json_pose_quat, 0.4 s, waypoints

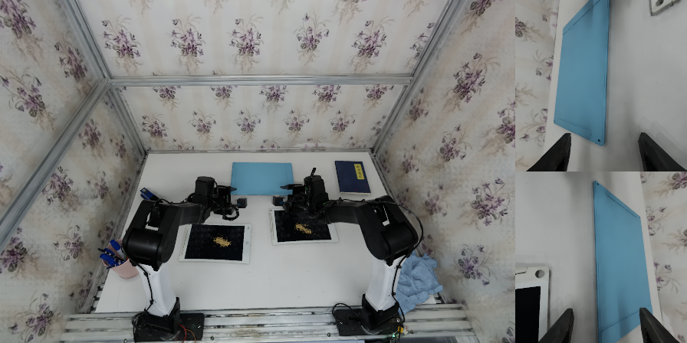R 441 -75 59, 60 59 -54, 70 -6 71, 59. L 440 123 52, 58 -58 -56, -71 -3 -71, 59. Camera -129 56 882, 65 -3 -76, -3 -100 2
{"right": {"position": [0.441, -0.075, 0.059], "rotation": [0.054, 0.548, 0.685, 0.477], "gripper": 0.059}, "left": {"position": [0.440, 0.123, 0.052], "rotation": [0.055, -0.546, 0.696, -0.464], "gripper": 0.059}}

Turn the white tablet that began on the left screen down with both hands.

{"right": {"position": [0.425, -0.052, 0.058], "rotation": [-0.057, 0.664, 0.593, 0.452], "gripper": 0.060}, "left": {"position": [0.430, 0.159, 0.036], "rotation": [-0.036, -0.669, 0.620, -0.409], "gripper": 0.060}}
